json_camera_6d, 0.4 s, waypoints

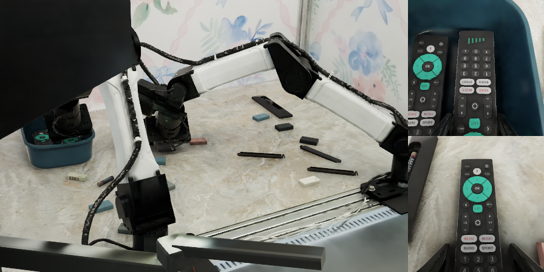R -100 11 1527, -15 37 92, 98 -8 20, 64. L -329 0 1474, -15 43 89, 93 -24 28, 44. Camera 639, 1 -92 -40
{"right": {"position": [-0.100, 0.011, 1.527], "rotation": [-0.145, -0.925, 0.352, 0.977, -0.079, 0.196], "gripper": 0.064}, "left": {"position": [-0.329, 0.000, 1.474], "rotation": [-0.331, -0.870, 0.367, 0.931, -0.238, 0.277], "gripper": 0.044}}

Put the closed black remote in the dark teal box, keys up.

{"right": {"position": [-0.101, 0.011, 1.527], "rotation": [-0.144, -0.925, 0.351, 0.977, -0.078, 0.197], "gripper": 0.065}, "left": {"position": [-0.329, 0.000, 1.474], "rotation": [-0.333, -0.867, 0.371, 0.931, -0.239, 0.277], "gripper": 0.030}}
